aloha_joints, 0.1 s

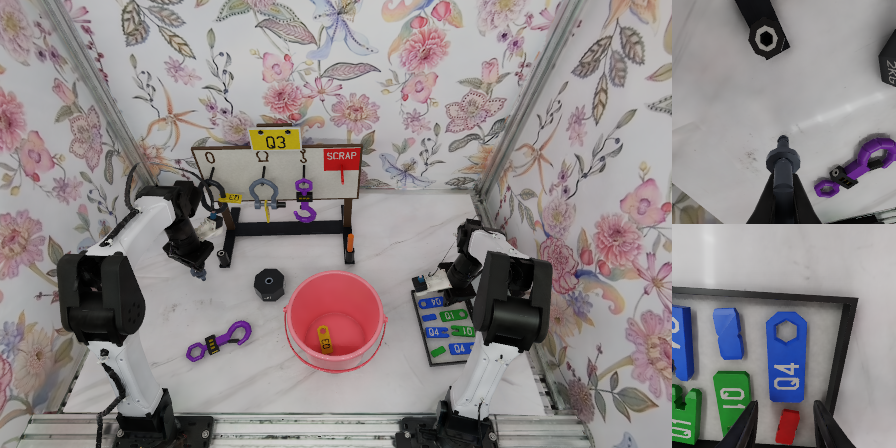R joints -12 110 73 -57 -7 -111, 323 -354 37, -4 13 -99, 99 15 -2, 40. L joints -2 111 94 -75 0 22, 359 293 122, -1 1 -100, -41 -91 0, 11. Camera -130 -55 880, 64 0 -77, 0 -100 1
[-0.039, 1.938, 1.647, -1.304, -0.004, 0.391, 0.11, -0.215, 1.924, 1.276, -0.987, -0.121, -1.944, 0.42]

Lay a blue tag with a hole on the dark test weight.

[-0.039, 1.938, 1.647, -1.304, -0.004, 0.391, 0.06, -0.215, 1.927, 1.269, -0.973, -0.121, -1.942, 0.43]
